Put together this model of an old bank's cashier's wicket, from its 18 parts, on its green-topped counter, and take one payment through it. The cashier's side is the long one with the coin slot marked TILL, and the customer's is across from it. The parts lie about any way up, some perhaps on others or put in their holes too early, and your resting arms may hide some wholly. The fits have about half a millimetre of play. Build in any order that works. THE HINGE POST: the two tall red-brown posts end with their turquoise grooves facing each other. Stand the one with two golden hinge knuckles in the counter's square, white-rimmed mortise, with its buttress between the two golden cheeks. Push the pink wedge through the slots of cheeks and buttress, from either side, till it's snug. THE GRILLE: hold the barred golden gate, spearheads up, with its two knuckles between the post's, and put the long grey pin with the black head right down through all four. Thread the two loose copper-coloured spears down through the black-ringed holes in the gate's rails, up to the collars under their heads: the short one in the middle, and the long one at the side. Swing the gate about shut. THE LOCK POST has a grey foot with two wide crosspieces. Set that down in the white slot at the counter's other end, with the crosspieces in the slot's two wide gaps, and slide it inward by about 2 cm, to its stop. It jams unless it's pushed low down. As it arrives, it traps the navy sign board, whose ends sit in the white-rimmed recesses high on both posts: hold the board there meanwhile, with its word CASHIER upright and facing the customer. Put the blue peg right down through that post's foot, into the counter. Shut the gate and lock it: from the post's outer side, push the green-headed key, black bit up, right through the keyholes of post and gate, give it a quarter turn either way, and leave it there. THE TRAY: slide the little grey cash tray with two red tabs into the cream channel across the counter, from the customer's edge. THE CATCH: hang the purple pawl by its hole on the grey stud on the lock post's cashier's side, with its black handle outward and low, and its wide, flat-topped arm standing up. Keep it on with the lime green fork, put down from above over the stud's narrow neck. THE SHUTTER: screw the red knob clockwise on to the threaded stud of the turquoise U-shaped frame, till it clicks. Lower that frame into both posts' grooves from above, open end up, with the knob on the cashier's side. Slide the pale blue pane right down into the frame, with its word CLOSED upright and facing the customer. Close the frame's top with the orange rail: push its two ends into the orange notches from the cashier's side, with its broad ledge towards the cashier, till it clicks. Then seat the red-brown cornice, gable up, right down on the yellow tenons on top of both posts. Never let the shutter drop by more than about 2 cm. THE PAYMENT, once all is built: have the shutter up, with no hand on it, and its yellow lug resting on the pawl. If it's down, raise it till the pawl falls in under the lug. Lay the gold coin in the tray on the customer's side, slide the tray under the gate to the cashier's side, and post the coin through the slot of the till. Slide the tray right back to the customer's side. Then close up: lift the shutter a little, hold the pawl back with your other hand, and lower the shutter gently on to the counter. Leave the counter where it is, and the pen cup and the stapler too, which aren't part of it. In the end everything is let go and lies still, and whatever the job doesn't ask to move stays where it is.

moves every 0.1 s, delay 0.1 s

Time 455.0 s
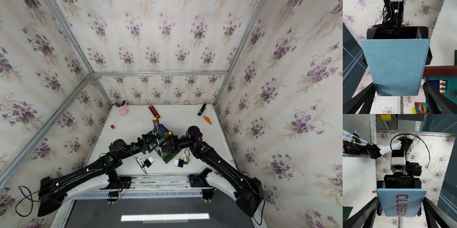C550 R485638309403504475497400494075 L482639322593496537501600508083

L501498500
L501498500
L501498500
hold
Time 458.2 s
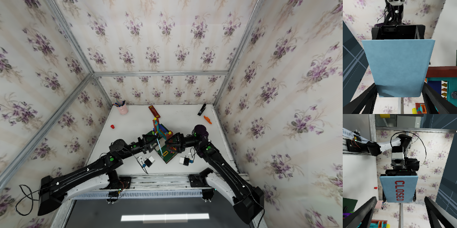C550 R492637312402504479496400498083 L482638322593495538502600508075

R508485531475515494500
R506486527482513495500
R506493531481513495500 L493505512498493501490
R507499537479514494500 L487509524497486502490
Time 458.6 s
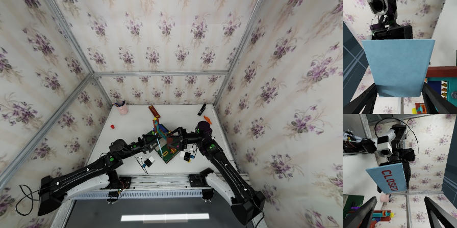C550 R495631318401505489494401514083 L482638322592495538502600508075

R508499534483513495500 L487510524497486502490
R509499534484513496500 L489502531496485502490
R510502533483513496500 L492494537496485501490
R510500533484513497500 L493488538496485501490
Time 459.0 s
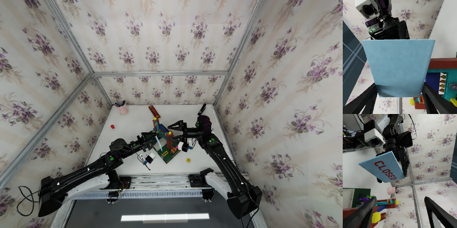C550 R496631331400510502492406532083 L479640330587498550500600505075

R511501534484513497460 L495474538499486498490
R513504536484513497460 L496470536500488497490
R513505535484513497472 L496466534501490496490
R516506538483514497492 L496472534502491496490
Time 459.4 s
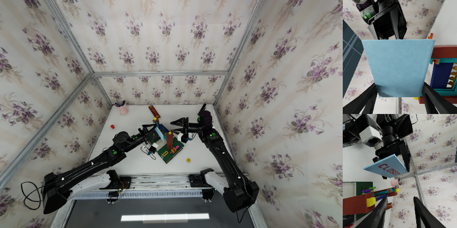C550 R499630341402513512493410542042 L479635341581498559500600503075

R518507540482515498500 L497478533502492497490
R516507534484513498500 L498483526502494497490
R517510534484514498500 L499486521502495497490
R519511535483514498500 L500488516502496497490
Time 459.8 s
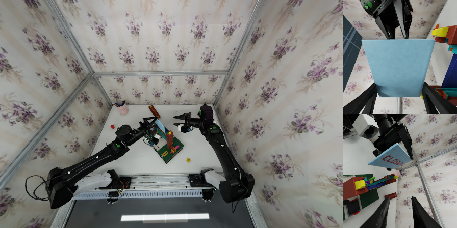C550 R503631352404518523497416554037 L479632351576498565500600503075

R519510532485513499500 L499488513503497497490
R521512534484514499500 L499490512502497498490
R522514534483514499500 L499491510502497498490
R521511531485513499500 L499490507502498498490
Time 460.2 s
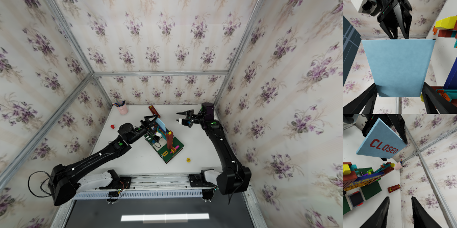C550 R510634364409524534504425566037 L480634354575499566500600502075

R523514532484514499500 L499492507502498498490
R525517531483514500500 L499493507502498498490
R523515529485513500500 L499494507502498498490
R526518530484514500500 L500498507
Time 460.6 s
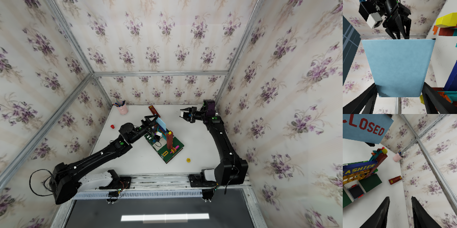C550 R515638373414530541511432573037 L480634355575498567500600502075

R527519530483514500500 L500501507501498499490
R526517528485513500500 L500502507
R528520528484514500500 L500507506499498500490
R529522527484515501500 L500511505
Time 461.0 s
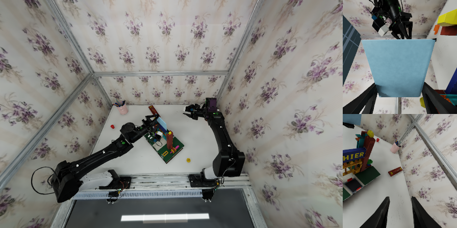C550 R523642382420537547520441579037 L481635356575497567501600503075

R528519525485514501500 L499512505
R530521526484514501500 L499515504
R531522526484514501500 L499515503
R530523523485514501500 L498514503
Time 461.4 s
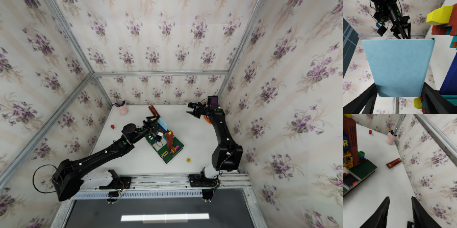C550 R532648392428544553531452582037 L481640357574499567500600501075

R532526522484514501500 L498508503
R533526522484515501500 L498501503
R532524521485514501500 L498497502
R533527520484515501500 L498498502
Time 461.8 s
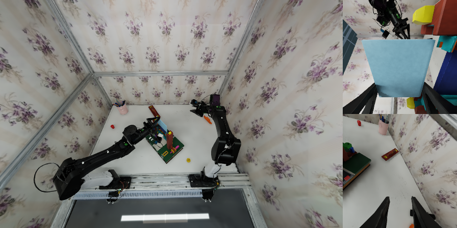C550 R540654399434551556540461583037 L481642357574499567500600501075

R534529519484515501500 L498500502
R533528518485514501500 L498500502
R535530517484515501500 L499500502
R536531516484515501500 L499501502
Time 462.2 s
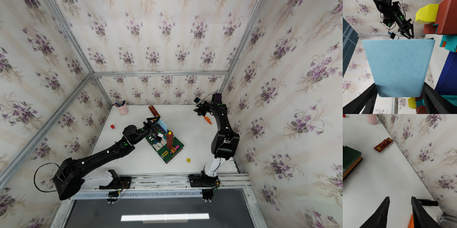C550 R550662406443560557552472581037 L481641357574498567501600502075

R534530514485514501500 L499502501
R535532513485515501500
R536534512484515501500
R535532512485515501500
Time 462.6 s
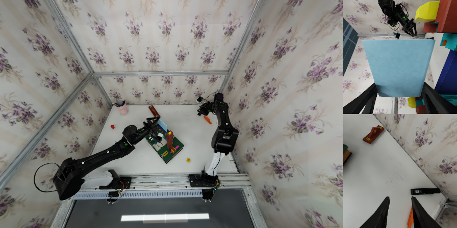C550 R559669410451566556561480577037 L481642358573498568501600502075

R536534511484515500500
R536537509484515500500
R534536508485515500500
R535539506484515500500
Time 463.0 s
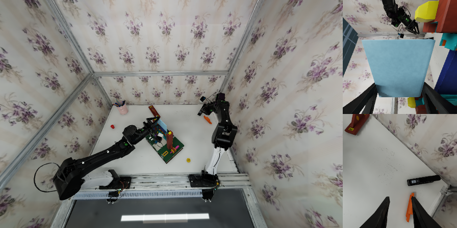C550 R569677416459574554570487570037 L481642358573498568501600502075

R536539506484516500500
R535538505485515500500
R533538503485515500500
R529535501486513500500
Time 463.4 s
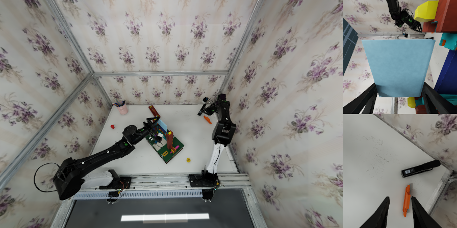C550 R580688419469581549579494560037 L481642358573498568501600502075

R523529500488511500500
R519526498489510500500
R516524496490509500500
R515523497491508500500
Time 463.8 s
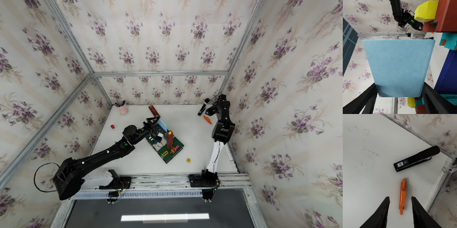C550 R585693421475586545584496554037 L481642358573498568501600502075

R513521496493507501500
R511520496494505501500
R509520495495504502500
R507522496495504502500
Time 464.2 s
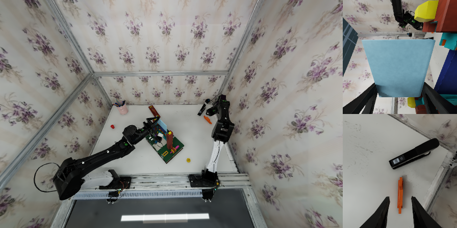C550 R587695421478587544586496552037 L481642358573498568501600502075

R506524496495504502500
R506526496495504502500
R506525496495503502500
R505522497496503502500
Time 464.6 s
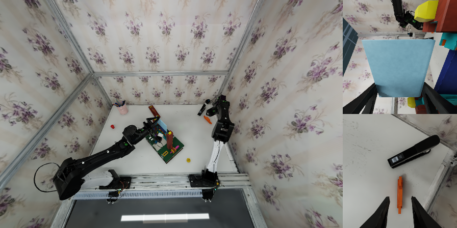C550 R588697421479588543586496550037 L481642358573498568501600502075

R505519497496502502500
R505518497496502502500
R505518496496502502500
R504517496497502502500
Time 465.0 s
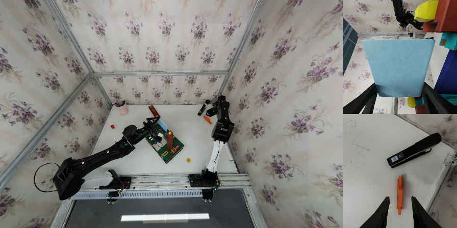C550 R588698421479588543586496550037 L481642358573498568501600502075

R504513497497502502500
R503509498498502502500
R501504500
hold
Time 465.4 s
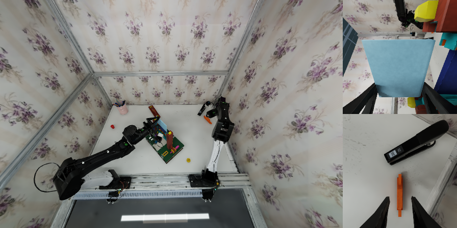C550 R589703420478589540587499548037 L481642358573498568501600502075

R498496501
R498496501
R499496500
R499497500
R499497500
R499497500
R499497500
R499497500
R498505501 L500501501500499501490
R497513502500499500500 L499503501
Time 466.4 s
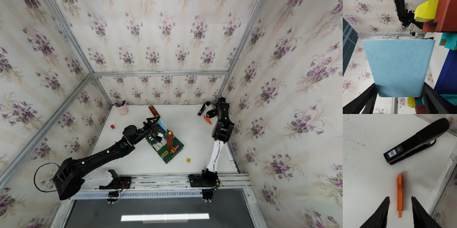C550 R589703420478589540588500548037 L481642358573498568501600502075

R498512501 L499502501
R499512503 L499503501499499502490
R499515503500499499500 L498503501
R498516502 L498503501
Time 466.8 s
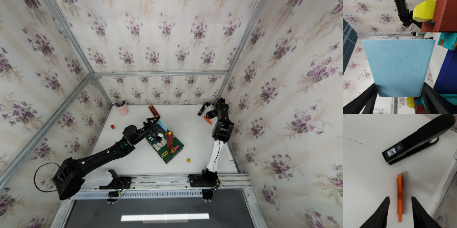C550 R589706420478589541588500548037 L481642358573498568501600502075

R499516502 L498502501
R498517502 L499502501
R498518501 L499502500
R497520501
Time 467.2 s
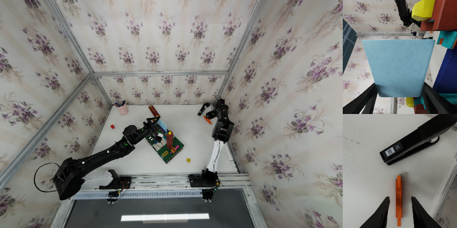C550 R589708421478588542588499548037 L481643358573499568500600501075

R497521501
R497522501497499500500
R497520500497499500500 L499498500
R496518499497499500500 L500497500
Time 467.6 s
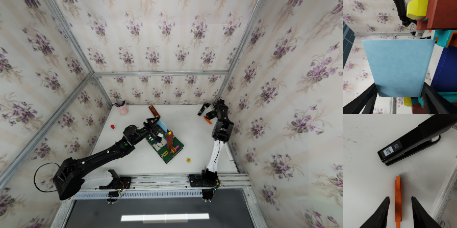C550 R590710421478588542588499548037 L480644358573501569499600500075

R496514499 L500497500
R496513499 L500497500
R496512499 L500497500
R496512499 L500497499
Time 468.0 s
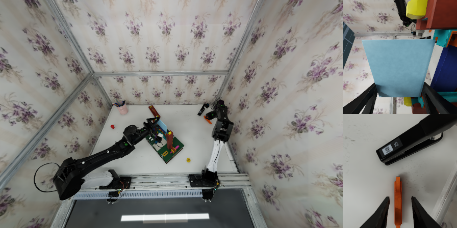C550 R590711422478588542588499548037 L480644358573501569498600500075

R497512498 L500497500
R497510498 L500497500
R498506499 L500497499
L500497499
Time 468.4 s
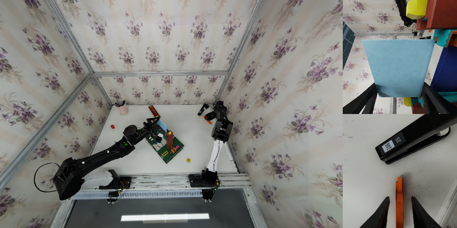C550 R588714421477589540587500549037 L480644358573501569498600500075

L500497500
R501498500 L500497500
R501498500 L500497500
R501498500 L500497500
L500497500
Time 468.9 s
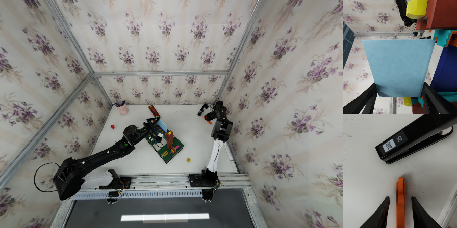C550 R588714421478589539587500549037 L480644358573501569498600500075

L500497500
L500498500
L500498500
L500498500
L500498500
R500498501500500500463 L500500500
R500498500500500500463 L500503500
R500498501500500500486 L500506500
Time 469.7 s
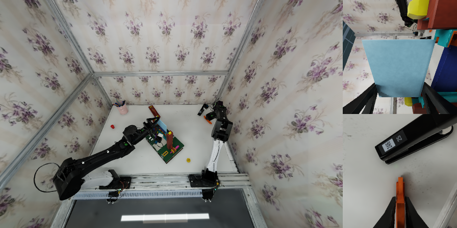C550 R589714421478589539587500549009 L480643358573500569499600501075

R500499500500500500492 L500509500
R500499500500500500492 L500515500
R500499500500500500492 L500520500498500503490
L500524500498500503490
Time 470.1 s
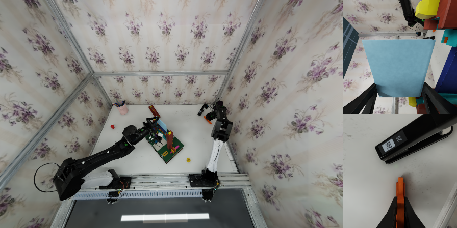C550 R589714421478589539587500549009 L480642358573497569501600503075

L500526501497500503490
R501491500 L501527501497500503490
R501484499 L501528502497500503490
R502479498 L501526502497500503490
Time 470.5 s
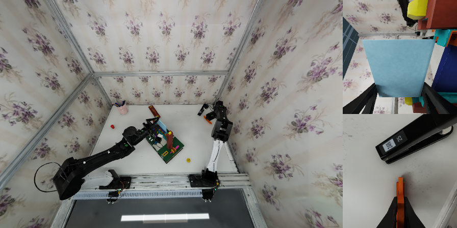C550 R589713421478589539587500549009 L480644358573496569501600504075

R502479497 L501523501497500503490
R503481496 L501519501497500503490
R503484497 L501518501497500503490
R503486496 L501519501497500504490
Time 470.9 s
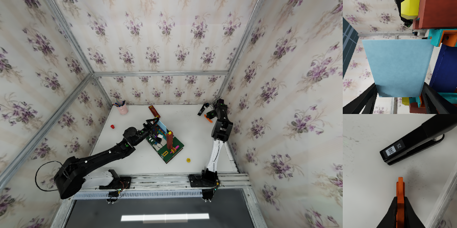C550 R589708421478589539587500549009 L480645358573496569501600504075

R503487496 L501519501497500504490
R504484497 L501518501497500503490
R504480499 L501513501497500502490
R504481499 L501506500
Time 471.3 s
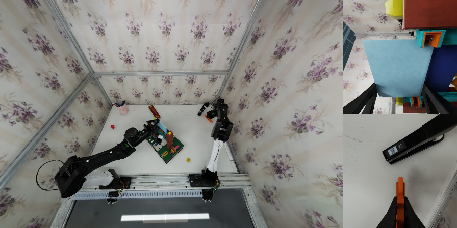C550 R588707420478590538587501549009 L480649358573500569499600502075

R504484498
R504488498
R504490498
R504490499
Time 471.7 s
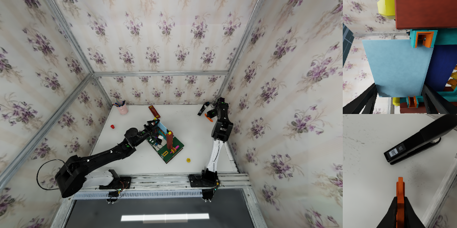C550 R588705420478590538587501549009 L480650358573500569498600501075

R504491500
R504491499
R504491500
R504492500
R502491500
R501492501
R501492501
R501493501
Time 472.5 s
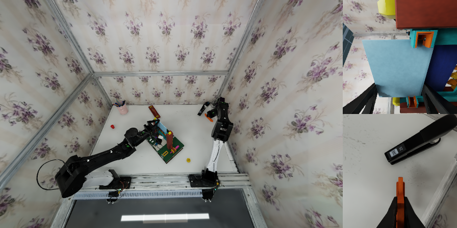C550 R588704420478590538587501549009 L480650358573500569498600501075

R501495500
hold
hold
R499502500
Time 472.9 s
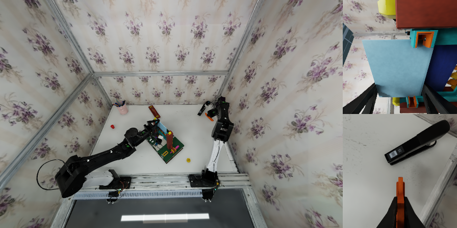C550 R589702420478589539587500549009 L480650358573500569499600501075

R499503500
R499503500
R499502500
R499503500
R499502500
R499502500
R499502500
R499502500 L499502500500501500514
R500502500 L499505500
R500502500 L500511499
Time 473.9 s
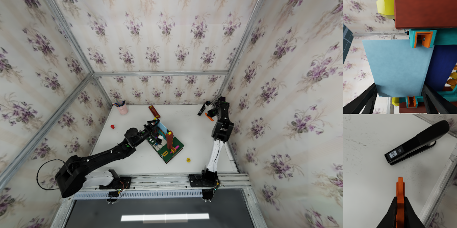C550 R589702420478589539587500549009 L480650358573501569498600501079

R500502500 L500517500500501500495
R499502500 L500523500499501500495
R500502500 L501524500
R500502500 L500516500
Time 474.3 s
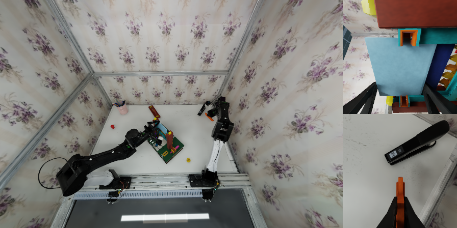C550 R589702420478589539587500549009 L480655358572502569498600500079

R500502500 L500511499
R500502500 L500509499502501498500
R500502500 L500511499
R500502500 L501510499
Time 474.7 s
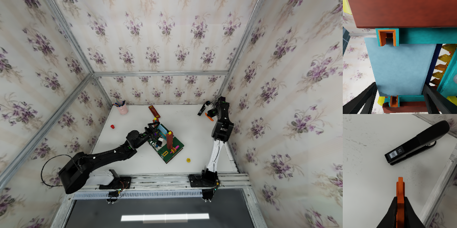C550 R589702420478589539587500549009 L480658358572502569498600499079

R500502500 L501509499
L501508499
L500510499
L500511499
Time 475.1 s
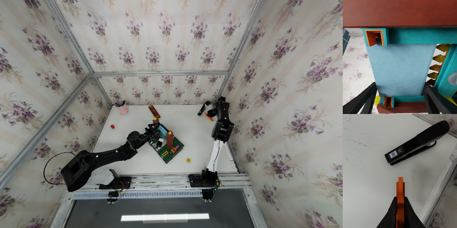C550 R589702420478589539587500549009 L480660358572501569498600500079

L500509498
L500506498
L500504498
L500504499
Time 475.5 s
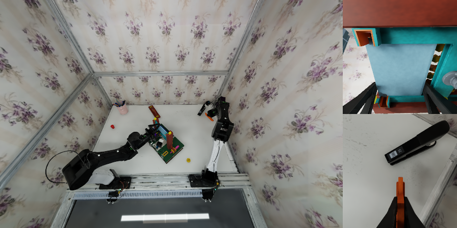C550 R589702420478589539587500549009 L480662358572501569498600500079

L500504499
L500505499
L500504499
L500503499
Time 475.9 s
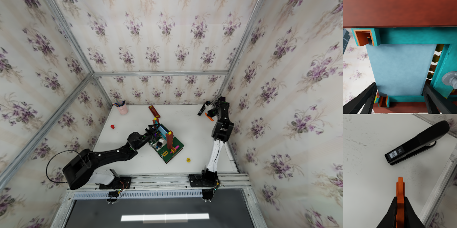C550 R589702420478589539587500549009 L480662358572501569499600500079

hold
hold
hold
R490489502503502501492 L500501499
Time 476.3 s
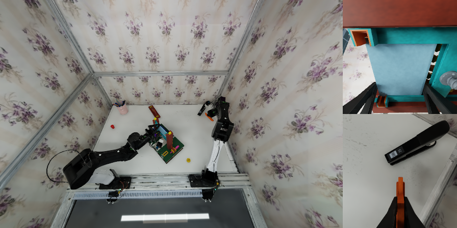C550 R589702420478589539587500549009 L480663358572501569499600500079

R481478504507503501492 L499502499
R475466506510505502492 L498502499
R476458508512504501492 L499502499
R473444512516504501492 L498501498
R472443509517504502492 L498501498
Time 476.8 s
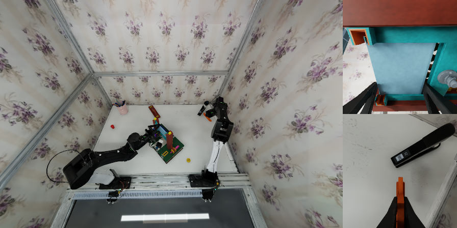C550 R584700420477588542589500547009 L479663358572501569499600500079

R469446505515505503492 L497501497
R476456505513504502492 L498499497
R474456504513503502492 L497498496
R472456500512503502492 L496498496
